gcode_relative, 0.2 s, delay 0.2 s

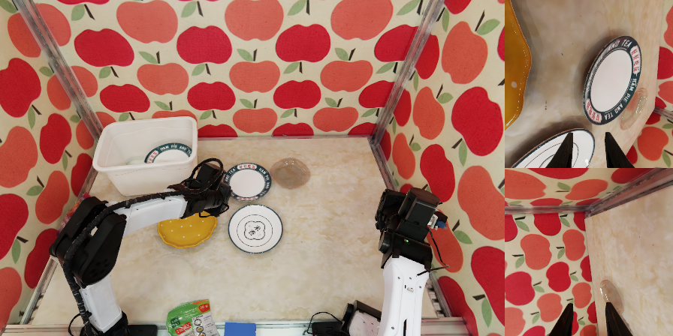R 288 -413 220, 86 -22 -46, -45 11 -89, 32. L 395 33 79, 56 -32 -76, 66 -39 65, 32. Camera -140 -54 858, 64 0 -76, -1 -100 -1

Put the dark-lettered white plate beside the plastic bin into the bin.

T1 G91 G1 X0.0 Y0.0 Z0.0 A0.0 B0.0 C0.0 S32.8
T2 G91 G1 X1.1 Y-0.3 Z-3.9 A0.0 B0.1 C-0.1 S33.0
